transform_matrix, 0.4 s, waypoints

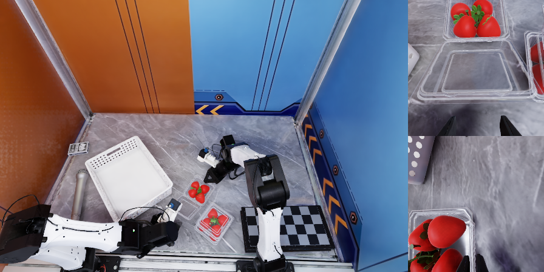R 341 -97 34, -11 62 -77, 76 -45 -47, 8. L 148 20 65, 60 -34 -72, -50 -86 -1, 43. Camera -141 -108 920, 64 3 -77, 3 -100 -1
right matrix: 0.643 0.758 -0.106 0.341 0.637 -0.454 0.623 -0.097 0.425 -0.468 -0.775 0.034; gripper: 0.008
left matrix: 0.618 -0.505 0.603 0.148 -0.370 -0.863 -0.344 0.020 0.694 -0.010 -0.720 0.065; gripper: 0.043

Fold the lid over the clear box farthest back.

right matrix: 0.644 0.758 -0.106 0.341 0.637 -0.454 0.623 -0.097 0.424 -0.469 -0.775 0.034; gripper: 0.007
left matrix: 0.619 -0.503 0.603 0.165 -0.370 -0.864 -0.341 0.011 0.693 -0.012 -0.721 0.065; gripper: 0.042
